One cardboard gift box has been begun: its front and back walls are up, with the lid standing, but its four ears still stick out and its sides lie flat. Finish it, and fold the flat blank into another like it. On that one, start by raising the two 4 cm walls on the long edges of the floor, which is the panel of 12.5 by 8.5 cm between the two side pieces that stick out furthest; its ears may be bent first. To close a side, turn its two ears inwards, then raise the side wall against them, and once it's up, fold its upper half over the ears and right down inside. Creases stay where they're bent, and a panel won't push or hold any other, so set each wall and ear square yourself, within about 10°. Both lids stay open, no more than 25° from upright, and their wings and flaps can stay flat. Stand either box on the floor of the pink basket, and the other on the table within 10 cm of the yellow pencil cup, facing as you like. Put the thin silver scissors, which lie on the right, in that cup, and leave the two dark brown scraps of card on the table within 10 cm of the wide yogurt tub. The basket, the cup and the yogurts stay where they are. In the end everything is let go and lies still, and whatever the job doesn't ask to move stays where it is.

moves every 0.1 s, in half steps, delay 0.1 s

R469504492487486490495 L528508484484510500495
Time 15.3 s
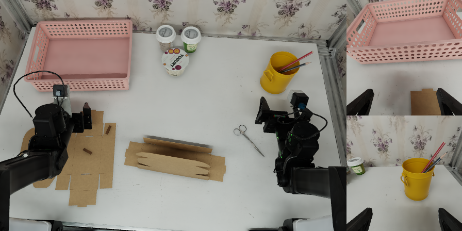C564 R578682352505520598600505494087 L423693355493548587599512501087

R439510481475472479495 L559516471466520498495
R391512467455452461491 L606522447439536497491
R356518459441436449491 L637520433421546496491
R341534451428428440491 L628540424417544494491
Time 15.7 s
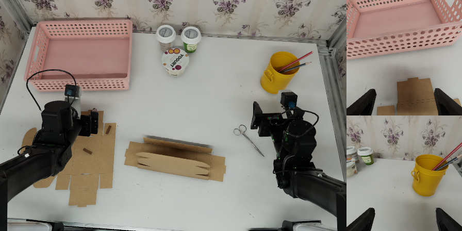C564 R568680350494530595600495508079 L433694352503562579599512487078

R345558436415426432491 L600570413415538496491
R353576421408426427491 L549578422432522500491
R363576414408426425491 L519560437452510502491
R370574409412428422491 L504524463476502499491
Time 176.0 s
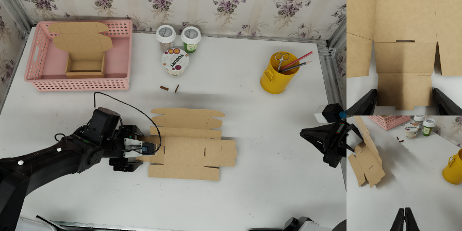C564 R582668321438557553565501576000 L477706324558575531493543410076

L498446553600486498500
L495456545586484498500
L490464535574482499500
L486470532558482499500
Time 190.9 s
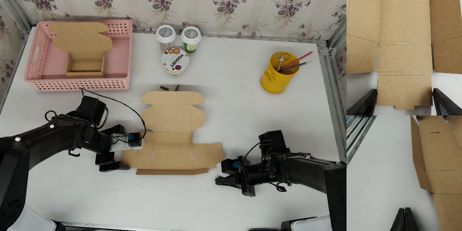C564 R529709298418558495499506600000 L466709319556583497498498400076

R459490527512506501500
R477480539508508499500
R488468548508508497500
R479466561508506497500
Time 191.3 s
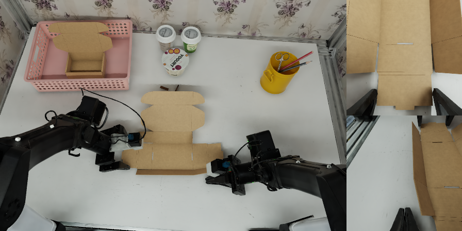C564 R524707301418557497499504600000 L466709319556583497498498400076

R469472562506506497500
R461484543502504496500
R455494528
R466496520502504496500
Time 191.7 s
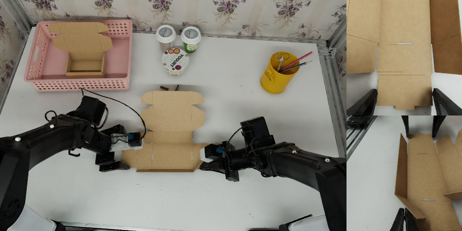C564 R519703308417556498499503600000 L466709319556583497498498400076

R476494521506506497500
R489494522508508497500
R494496517508506497500
R516496514508504499500
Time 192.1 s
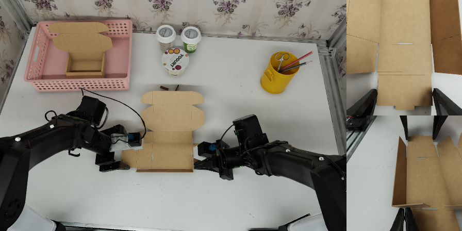C564 R516703309418557497500505600000 L466709319556583497498498400076

R540496513508504499500
R546484533507502523540
R542466549508500547540
R516458552510496545540
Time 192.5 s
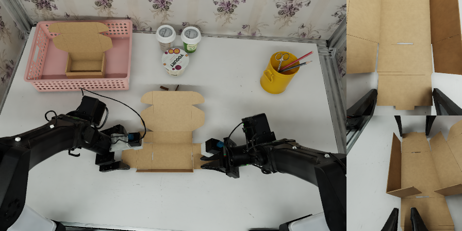C564 R523702314414552501505506600039 L466709319556583497498498400076

R496454547512492531540
R483458528514490518540
R486472514511492511522
R491492495503494506506
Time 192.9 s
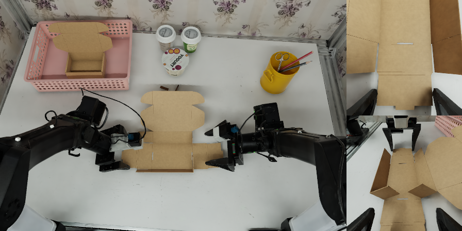C564 R524697321409541503504502600084 L466709319556583497498498400076

R495500493
R495500493
R496498497
R496498497
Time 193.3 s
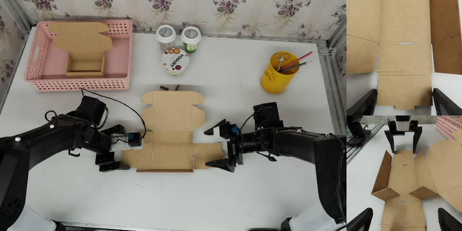C564 R524697321408539501502502600086 L466709319556583497498498400076

R496498498
hold
hold
hold
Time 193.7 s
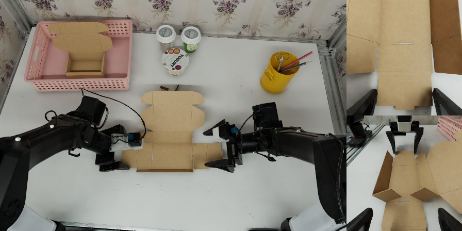C564 R523697320408539500501502600086 L466709319556583497498498400076

hold
R484494504
R468488506502498500500
R472490505
R473494509
R477496513
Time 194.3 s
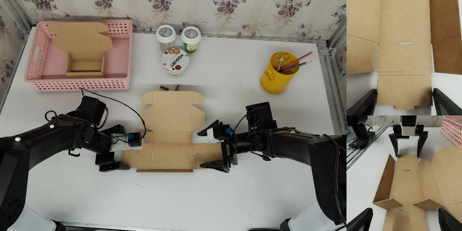C564 R518696320407538498498501600086 L466709319556583497498498400076

R473500513500506496500
R477504511500506496500
R483508510499508494500
R489510509499508494500
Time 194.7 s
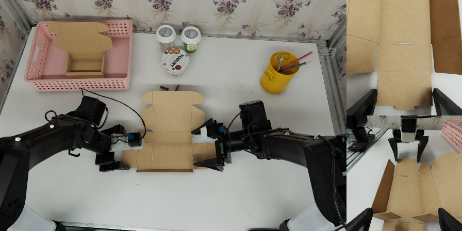C564 R514695320407537497497501600086 L466709319556583497498498400076

R495520509497508494500
R499526508497508494500
R501530506497506494500
R502526504497506494500
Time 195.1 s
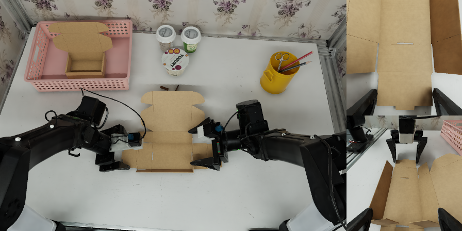C564 R512695321407537498498500600086 L466709319556583497498498400076

R502518504499506494500
R504514503499506494500
R504514503499506494500
R504514503497506494500
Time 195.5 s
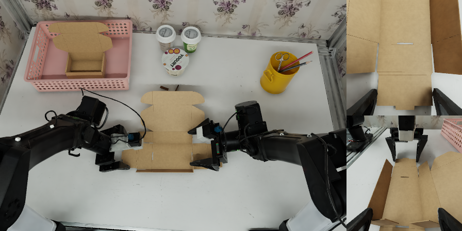C564 R512696321407537498498501600086 L466709319556583497498498400076

R504514503497506494500
R504512502498504496500
R502508502
R502506500
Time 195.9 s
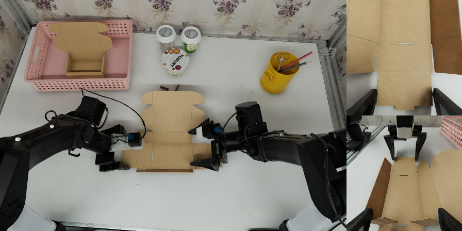C564 R512697321408538499499501600086 L466709319556583497498498400076

R502506500
R502506500
R502504500
R502504498
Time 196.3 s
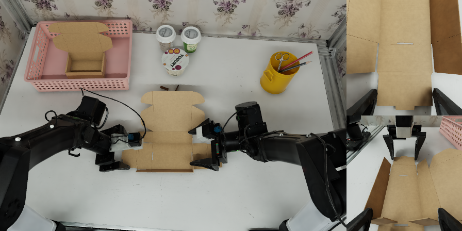C564 R512697321408538500500501600086 L466709319556583497498498400076

R502504498
R502504498
R502504498
R502504498
R502504498
R502504498
R502504498
R502504498
R502504498
R502504498
R502504498
R502504498
R502504496500500498495
R501506494500500498495
R501508492498500498491
R501510490498502498491
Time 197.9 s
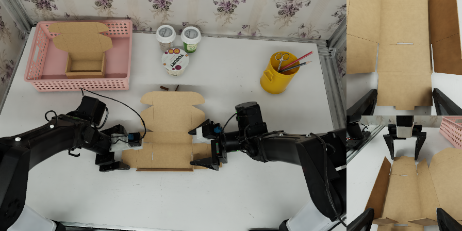C564 R512698321408538500499499600082 L466709319556583497498498400076

R501510490496502498491
R501510490496502498491
R501510490494502497491
R501512490492502497491
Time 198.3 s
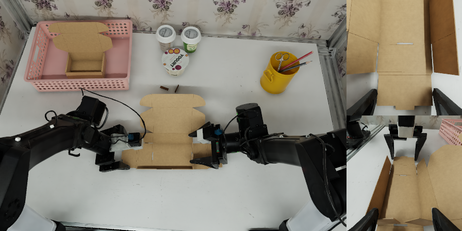C564 R513698321407537501499496600069 L466709319556583497498498400076

R501510490492502497491
R499510492492502497491
R499508494491502495491
R500508496491502495491
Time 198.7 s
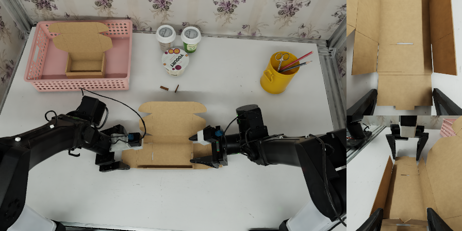C564 R513698320407537500499498600056 L466709319556583497498498400076

R500506498494502497491
R500504502498502496491
R498502504502502498491
R498500504502502498491
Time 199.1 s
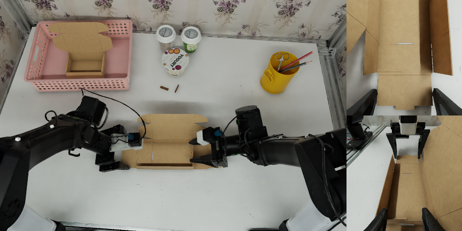C564 R513699319408538499500502600043 L466709319556583497498498400076

R498498502502500500493
hold
hold
hold
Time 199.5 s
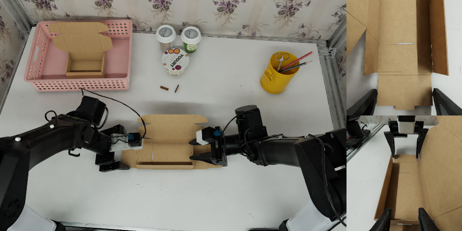C564 R513699320408539500500500600035 L466709319556583497498498400076

hold
R500486496499498492500
R499476494500498482495
R494474481499498462500
R490474467502498449500
R483476464507498443500
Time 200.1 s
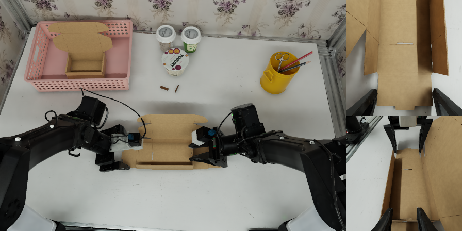C564 R512699315417555497500507600031 L466709319556583497498498400076

R482476470511498442500
R484480482512502446500
R487482494512504452500
R491482507512506466500
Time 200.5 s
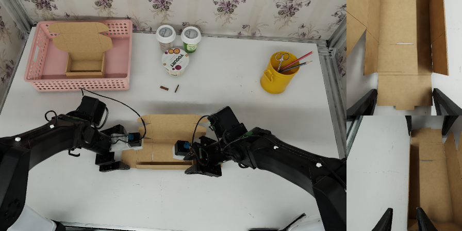C564 R509700307440580493497507600031 L466709319556583497498498400076

R492480517513506478500
R489476524511504493500
R485474524510502503500
R479472527511500511500
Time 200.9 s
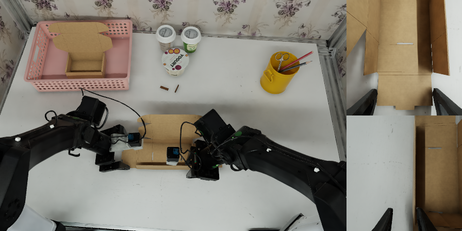C564 R511701306452588495500506600031 L466709319556583497498498400076

R477472525512500513500
R477470525510500515500
R477470525510500515500
R477470523510500515500
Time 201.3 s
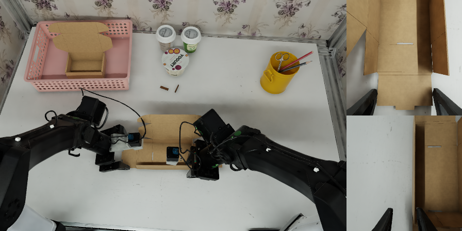C564 R511701306453588495501506600031 L466709319556583497498498400076

R476474521510498513500
R482478514507498511500
R487482510505498509500
R492488503503498508500
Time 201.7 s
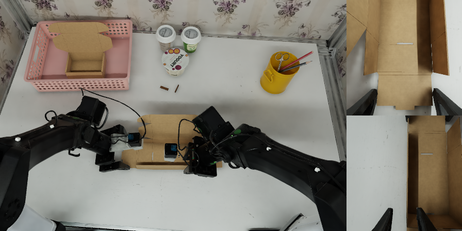C564 R508699309450587498500502600031 L466709319556583497498498400076

R496492498
R498494498
hold
R504504498
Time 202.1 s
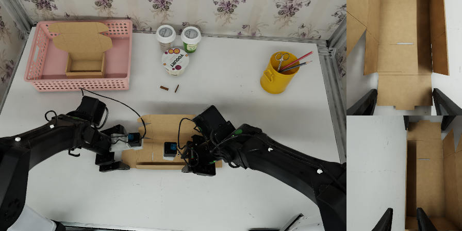C564 R507698309447585499500501600031 L466709319556583497498498400076

R504506498
R504504498
R504504498
R504506498
R504504498
R504504498
R504504498
R504504498
R504504498
R502504498
R502502498
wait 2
R502522498
R502544498
R500540500
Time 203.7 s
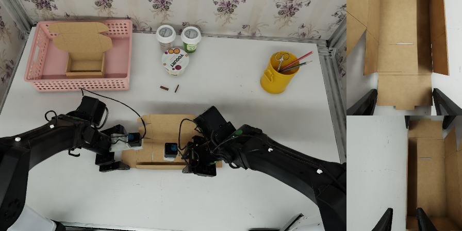C564 R508699308448585498499502600031 L466709319556583497498498400076

R495526507
R491508511502500502495
R491504509502500502495
R493506507502500500492
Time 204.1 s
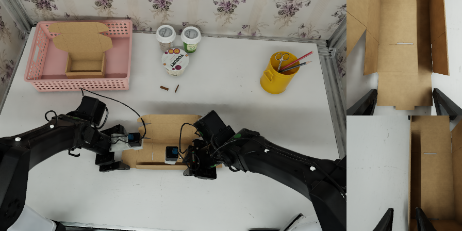C564 R508703308448585498499502600028 L466709319556583497498498400076

R495504507500500500494
R497502504
R497498504
R496496502
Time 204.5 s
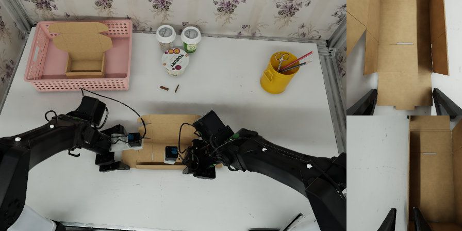C564 R508704308448585498499502600021 L466709319556583497498498400076

R498496502
R498496504500500500495 L500500500500500500514
R498496502500500500495 L500500500500500500512
R498498500500500500491 L500500500500500500508
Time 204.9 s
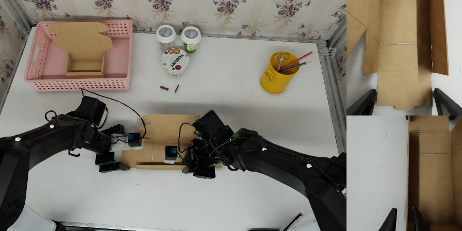C564 R508703309448585498499502600018 L466709319556583497498498400083

R502500498500500500492
R504502498500500500494
R504502498500500500495
R502502496500500498495
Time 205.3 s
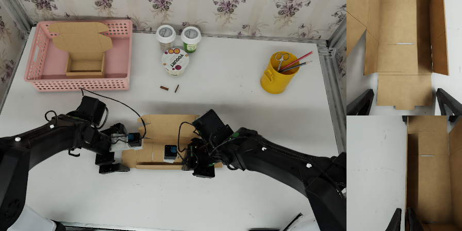C564 R507703309447585499499501600005 L466709319556583497498498400087

R502502498
R504502498
R504502500
hold
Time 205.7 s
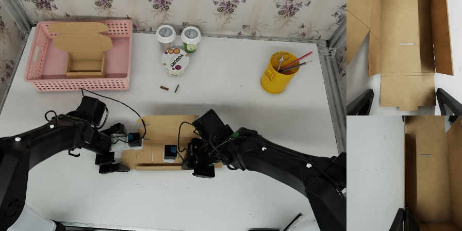C564 R507703309447585499499501600001 L466709319556583497498498400087

R504500498 L496482500
L494464501
L496452517500500482495
L499448538501500462495
L504462564502500433491
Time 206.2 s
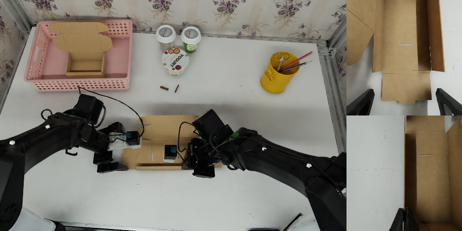C564 R507703309447585499499501600001 L465705320558581498499498400084

L511480575499504411491
L516502569499508409491
L521504560505508413491
L523490538511508438491
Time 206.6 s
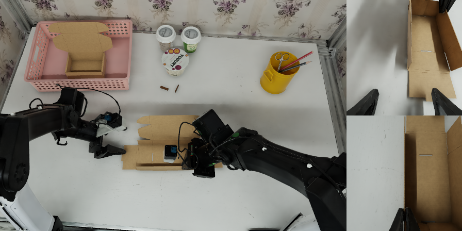C564 R508703309448585499500501600001 L464706331583556498502493400071

L519478524513506460491
L514476512511504476491
L507484509508502485491
L505490507505502489491
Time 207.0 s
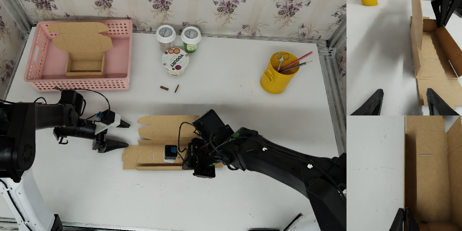C564 R508703309448585499500501600001 L466705334592540498499497400057

L505494505503502494491
L502498504502502496491
L502504500498500498491
L500506498496500498491
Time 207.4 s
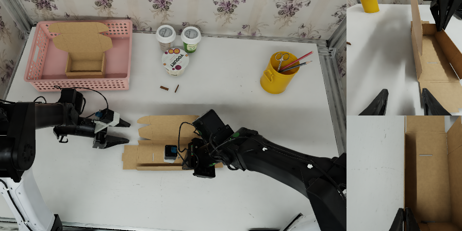C564 R508703309448585499500501600001 L466703335593536498498500400044

L500506498496500500491
L500504498496500500491
L500500498498500500491
L500500498498500500491
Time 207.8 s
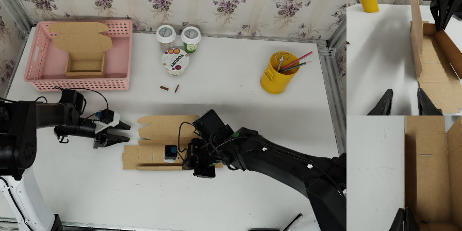C564 R508703309448585499500501600001 L466704335593536498498499400031

L500500498498500500491
L500500500500500500491
L500500500500500500491
L500500500500500500491
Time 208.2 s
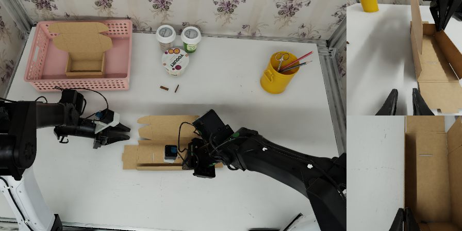C564 R508703309448585499500501600001 L466704335593536497498498400017

L500500500500500500493
L500500500500500500495
L500500500500500500495
L500500500500500500495
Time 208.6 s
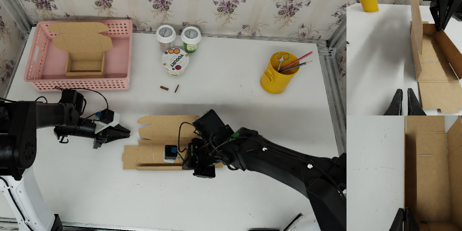C564 R508703309448585499500501600001 L466704335593536497498498400001

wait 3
L505502495500500500506
L513504492
L531504492
L549504492
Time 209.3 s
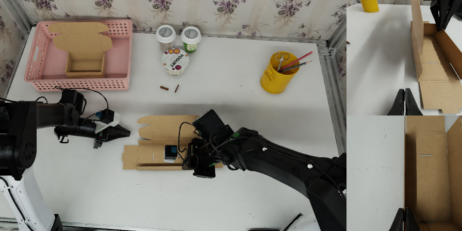C564 R508703309448585499500501600001 L467704335593536498498499400000

L552498494
L542490501
L523486489506494501500
L513484472508494501500
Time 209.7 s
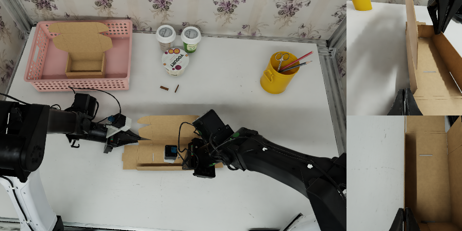C564 R508703309448585499500501600001 L475707331593535494496495400000

L519484459508494503500
L533486460508496503500
L545488474510496503500
L547490492510494503500
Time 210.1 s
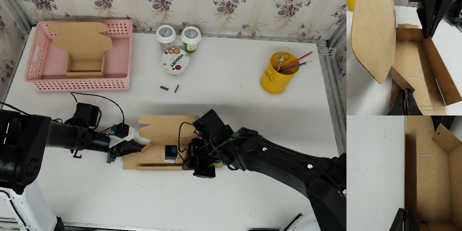C564 R508703309448585499500501600001 L478706322594535493495493400000

L533490508513492505500
L520488518513490505500
L509486521512490503500
L502488518512492503500
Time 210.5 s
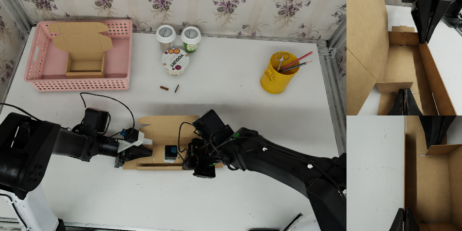C564 R508703309448585499500501600001 L484706320593535493495493400000

L478490515510492503500
L455492514511494505500
L432484500511494505500
L420474490510498503500
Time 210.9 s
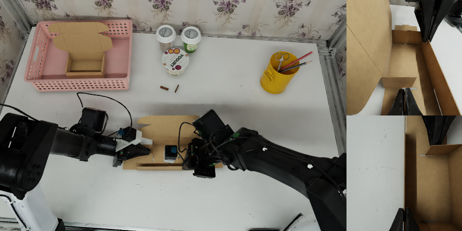C564 R508703309448585499500501600001 L480706321593536496498493400000

L425466477510502501500
L447474448508506499500
L468488419506506499500
L482496405504506498500
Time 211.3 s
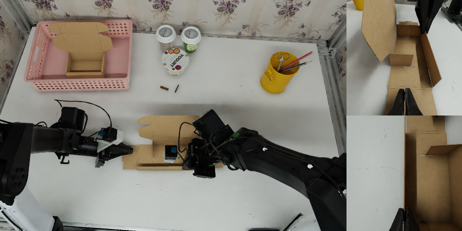C564 R508703309448585499500501600001 L469703319593537500501496400000

L493502412504506498500
L500504432508504499500
L521502459508502499500
L540496481510500499500
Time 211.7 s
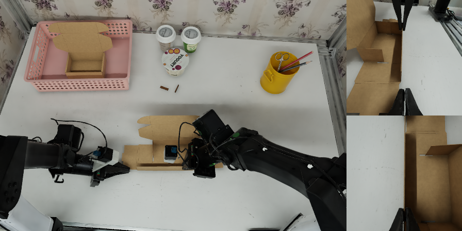C564 R508703309448585499500501600001 L468705305593536496498494400000

L547492506510498499500
L539492523510494501500
L524492551510492501500
L512496567508492503500
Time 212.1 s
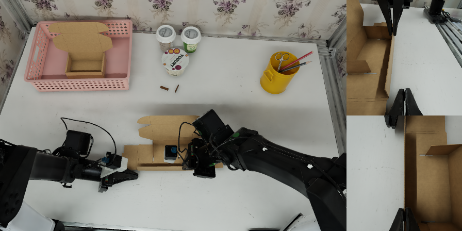C564 R508703309448585499500501600001 L475704303594535494495495400000

L521500574506492503500
L531502569507494505500
L540504549505494505500
L545504539505494505500
